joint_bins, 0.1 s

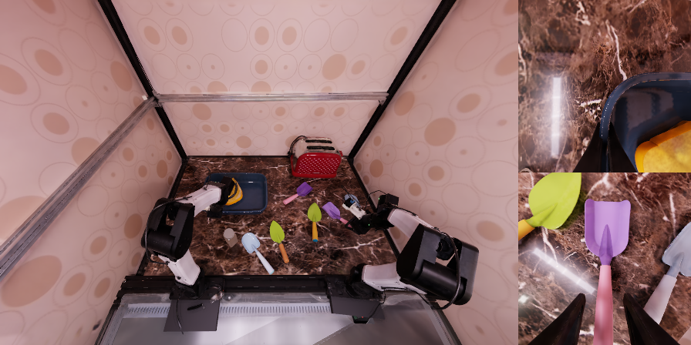R joints -24 83 43 -39 -21 -63, 250 -380 50, 31 23 -92, 58 -82 -1, 50. L joints -16 102 62 -51 -27 -108, 308 297 56, 11 43 -89, 99 0 12, 4. Camera -54 64 798, 64 -1 -77, -1 -100 0

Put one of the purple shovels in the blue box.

129 130 128 130 129 130 145 128 128 128 128 128 128 0
